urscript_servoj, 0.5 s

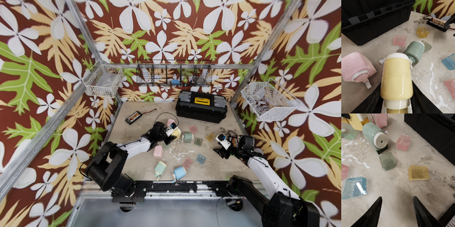R joints -16 57 24 -28 -37 -49, 236 -260 77, 51 48 -71, 70 -72 2, 62. L joints -31 91 42 10 20 15, 318 40 92, 42 -68 -60, -84 -54 3, 46. Camera -44 63 795, 63 0 -78, 0 -100 0
servoj([-0.2733, 1.0030, 0.4270, -0.4804, -0.6459, -0.8523]) # right
rq_move(87) # right
servoj([-0.5463, 1.5880, 0.7325, 0.1694, 0.3524, 0.2565]) # left
rq_move(128) # left

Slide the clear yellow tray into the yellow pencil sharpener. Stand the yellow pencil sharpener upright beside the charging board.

servoj([0.0995, 0.8419, 0.3381, -0.2689, -0.1286, -0.1299]) # right
rq_move(63) # right
servoj([-0.5462, 1.5842, 0.7328, 0.1763, 0.3492, 0.2565]) # left
rq_move(254) # left
